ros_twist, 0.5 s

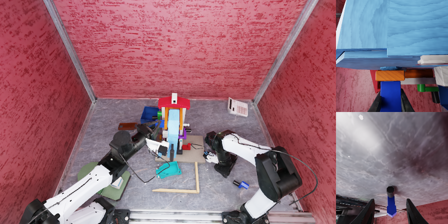R 202 -256 62, -18 -34 -92, 80 -60 6, 45. L 303 82 312, 75 -67 0, 1 1 -100, 24. Camera -122 37 898, 65 1 -76, 2 -100 1

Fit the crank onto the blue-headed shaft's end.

right_twist: {linear: {x: 0.007, y: -0.024, z: -0.017}, angular: {x: -0.13, y: 0.10, z: 0.01}}
right_gripper: {position: 0.046}
left_twist: {linear: {x: 0.000, y: 0.000, z: 0.000}, angular: {x: 0.00, y: 0.00, z: 0.00}}
left_gripper: {position: 0.000}
